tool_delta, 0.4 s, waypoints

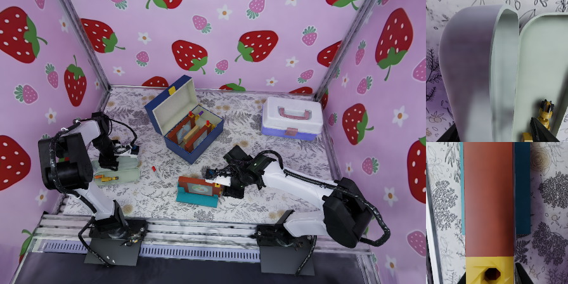R 56 826 337, -41 91 7, 16 0 99, 36. L -400 864 474, 0 100 -1, 13 -1 -99, 64. Camera 911, 1 83 56, 100 -1 0

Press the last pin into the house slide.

R480508449514508511508 L499497526502499499501
